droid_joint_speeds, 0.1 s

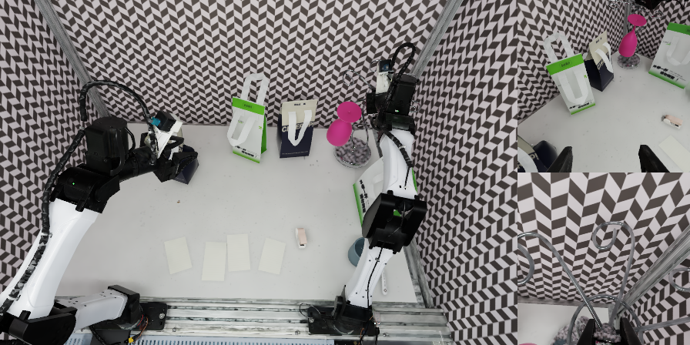R joints -12 117 119 -22 -3 -19, 601 -416 348, 93 -14 -34, -4 -96 29, 15. L joints -19 69 86 -42 26 15, 310 128 401, 63 -67 -39, -74 -67 -4, 54. Camera -130 -38 970, 55 -1 -83, 2 -100 3

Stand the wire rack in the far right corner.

[-0.01, 0.03, 0.07, -0.06, -0.04, 0.00, 1.00, 0.00, 0.00, 0.00, 0.00, 0.00, 0.00, 0.42]
